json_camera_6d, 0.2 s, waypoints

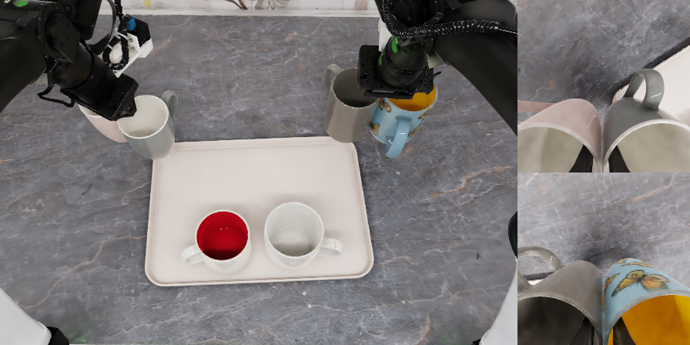R 196 -132 683, 3 17 98, 100 6 -4, 16. L -216 -105 691, 18 22 96, 86 44 -27, 14. Camera 714, -1 -44 -90
{"right": {"position": [0.196, -0.132, 0.683], "rotation": [0.063, -0.983, 0.171, 0.998, 0.058, -0.036], "gripper": 0.016}, "left": {"position": [-0.216, -0.105, 0.691], "rotation": [0.480, -0.870, 0.111, 0.858, 0.440, -0.266], "gripper": 0.014}}

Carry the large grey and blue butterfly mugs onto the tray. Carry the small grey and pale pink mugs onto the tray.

{"right": {"position": [0.163, -0.109, 0.681], "rotation": [0.061, -0.982, 0.179, 0.998, 0.055, -0.043], "gripper": 0.000}, "left": {"position": [-0.184, -0.086, 0.686], "rotation": [0.443, -0.888, 0.125, 0.885, 0.411, -0.220], "gripper": 0.000}}
